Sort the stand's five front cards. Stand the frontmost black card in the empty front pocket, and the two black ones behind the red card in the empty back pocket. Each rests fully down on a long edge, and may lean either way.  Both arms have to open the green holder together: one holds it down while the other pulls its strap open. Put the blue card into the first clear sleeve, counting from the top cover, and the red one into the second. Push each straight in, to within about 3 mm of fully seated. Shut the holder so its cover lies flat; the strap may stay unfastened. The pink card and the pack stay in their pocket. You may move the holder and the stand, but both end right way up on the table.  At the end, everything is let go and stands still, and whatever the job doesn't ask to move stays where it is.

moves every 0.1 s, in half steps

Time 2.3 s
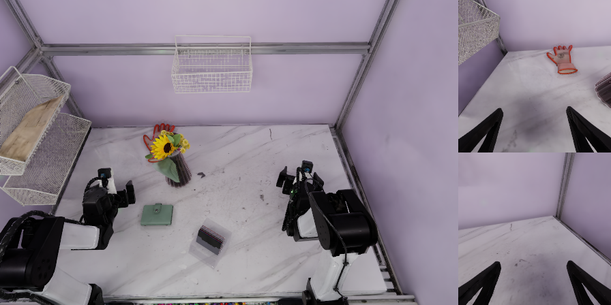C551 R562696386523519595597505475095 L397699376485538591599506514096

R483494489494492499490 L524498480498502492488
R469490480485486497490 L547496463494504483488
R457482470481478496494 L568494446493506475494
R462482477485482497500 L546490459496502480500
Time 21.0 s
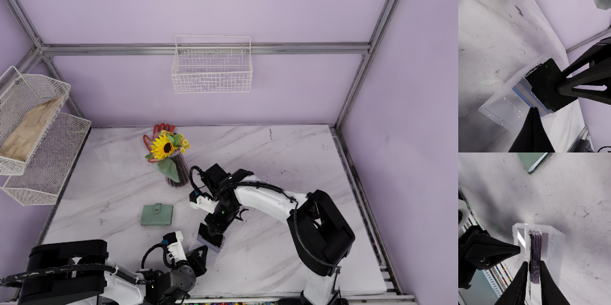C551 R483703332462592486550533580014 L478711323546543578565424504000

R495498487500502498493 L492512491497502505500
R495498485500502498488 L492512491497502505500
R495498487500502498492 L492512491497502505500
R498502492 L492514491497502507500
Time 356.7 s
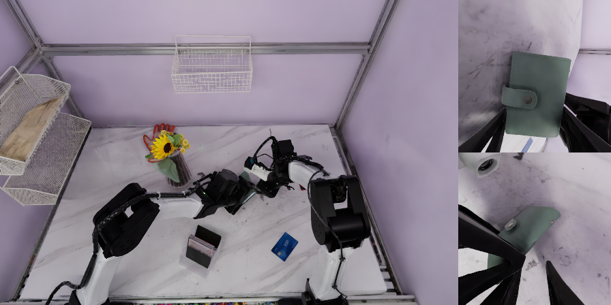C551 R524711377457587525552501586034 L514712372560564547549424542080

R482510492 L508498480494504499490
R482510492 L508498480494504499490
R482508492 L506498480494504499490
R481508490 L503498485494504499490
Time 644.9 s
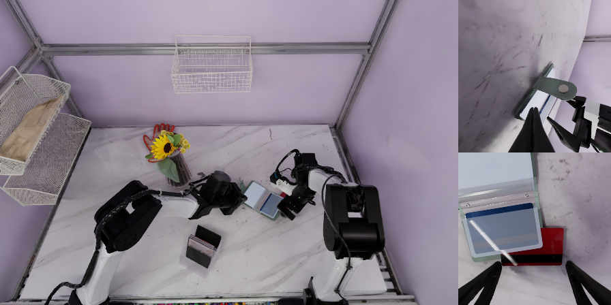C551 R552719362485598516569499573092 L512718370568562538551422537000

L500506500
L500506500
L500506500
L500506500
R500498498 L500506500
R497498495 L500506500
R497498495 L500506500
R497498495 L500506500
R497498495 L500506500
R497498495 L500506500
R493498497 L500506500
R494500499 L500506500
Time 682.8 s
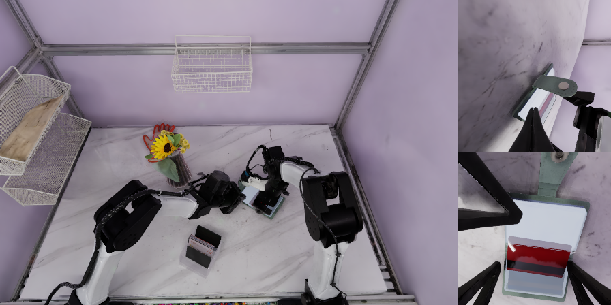C551 R528719367477597509549503587095 L511718372567562541550422537000

R524482497498504492500 L505504493
R522482497498504492500 L505504493
R522482499498504492500 L505504493
R519484502501504494500 L505504493
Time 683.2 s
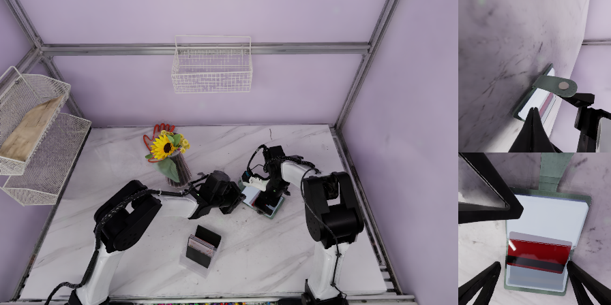C551 R530718366479597508550504587095 L511718372567562541550422537000

R513488505503504495500 L505504493
R507494505 L505504493
L505504493
L505504493
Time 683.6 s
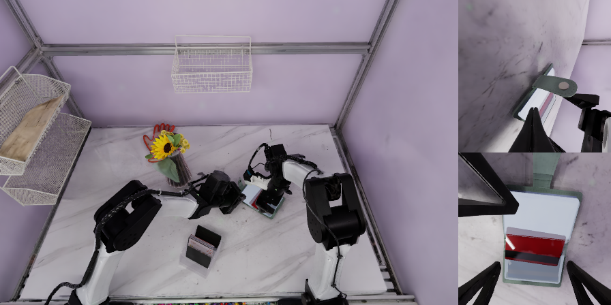C551 R531717367481598509550502586095 L511718372567562541550422537000

L505504493
L505504493
R498502500500506500488 L505504493
R496502501500510498488 L505504493
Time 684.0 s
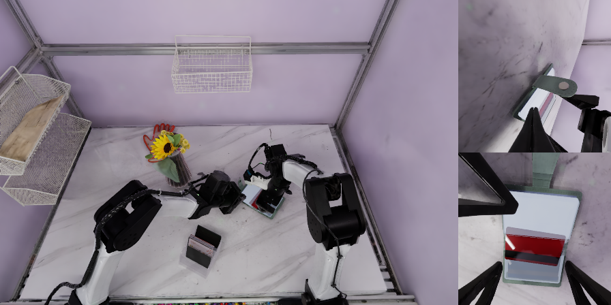C551 R531717367481598509551502586087 L511718372567562541550422537000

R494504501498514498480 L505504493
R492504500497516497486 L505504493
R492504500497518497480 L505504493
R489506498497516497486 L505504493
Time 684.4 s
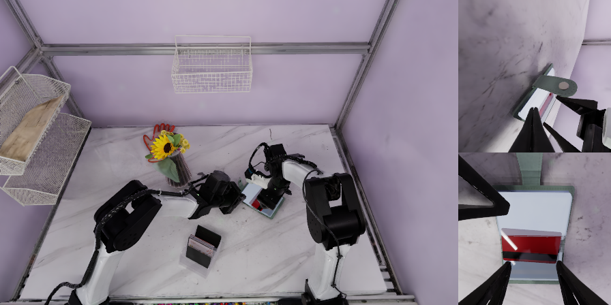C551 R532717367483598510559502581061 L511718372567562541550422537000

R487508497497516497480 L505504493
R487508497497516497486 L505504493
R489510498498512498493 L505504493
R491512498498506498500 L505504493
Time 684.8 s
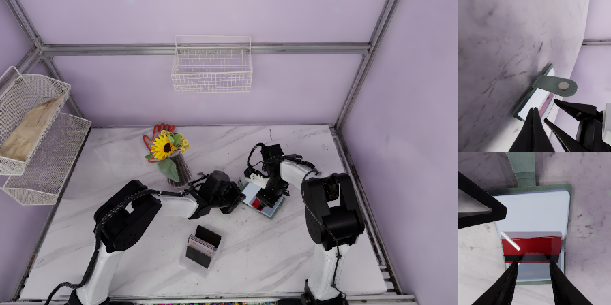C551 R531717367485598510564502577044 L511718372567562541550422537000

R493514497 L505504493
R493516497 L505504493
R493518497 L505504493
R493518495 L505504493
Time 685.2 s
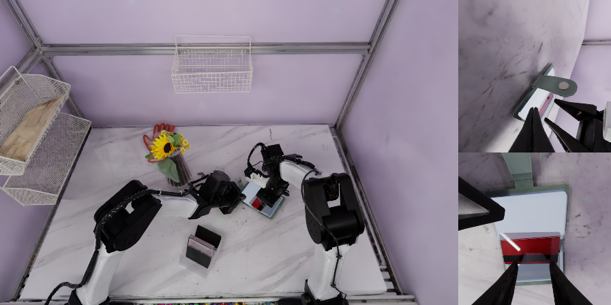C551 R531717367486598511565501576044 L511718372567562541550422537000

R492520493 L505504493
R492522493 L505504493
R494522491 L505504493
R494522491 L505504493
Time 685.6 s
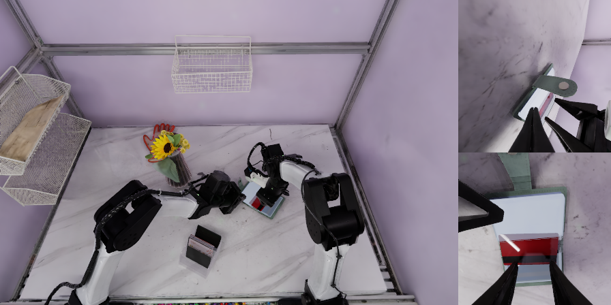C551 R531717368485598512565500576044 L511718372567562541550422537000

R494522489 L505504493
R494522489 L505504493
R494522489 L505504493
R496522489 L505504493
R497522488494500499500 L505504493
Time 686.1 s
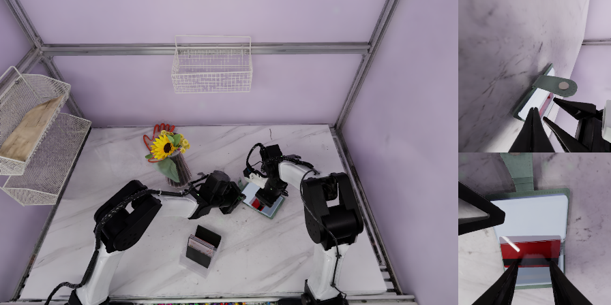C551 R530718368485598511565501576044 L511718372567562541550422537000

R500516490 L505504493
R499508496 L505504493
R500504498 L505504493
R500504498 L505504493
R499504496 L505504493
R499504496 L505504493
R499504496 L505504493
R500504498 L505504493
R500504498 L505504493
R500504498 L505504493
R500504498 L505504493
R499502496 L505504493
R500502498500498500500 L505504493
R500502500500494500500 L505504493
R500502502500492500500 L505504493
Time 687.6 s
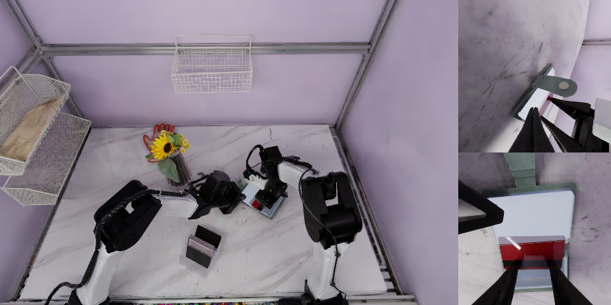C551 R530719367486598510565501576044 L511718372567562541550422537000

R498502502500490500500 L505504493
R499502504500488500500 L505504493
R499502506498488500500 L505504493
R495502507498490500500 L505504493
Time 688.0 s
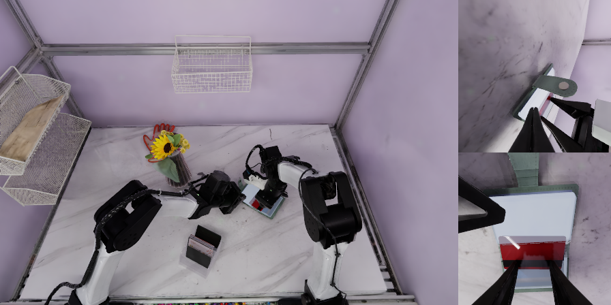C551 R530719367486598510563501578044 L511718372567562541550422537000

R494502510498492500500 L505504493
R492502510500494500500 L505504493
R488502511 L505504493
R486502511 L505504493
